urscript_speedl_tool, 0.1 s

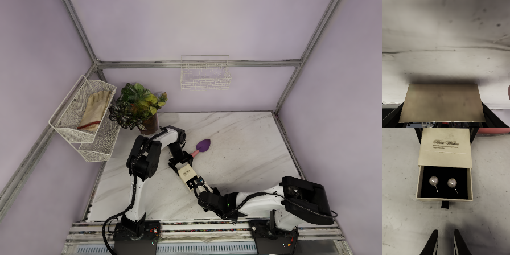R 54 851 272, -38 74 56, 80 -4 60, 18. L -41 858 401, 30 86 -42, 81 1 59, 78. Camera 888, 0 77 63, 100 0 0

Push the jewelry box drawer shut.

speedl(in_tool([0.009, -0.001, 0.029, -0.01, 0.03, 0.00]), a=5) # right
rq_move(206) # right
speedl(in_tool([0.000, 0.000, 0.000, 0.00, 0.00, 0.00]), a=5) # left
rq_move(54) # left
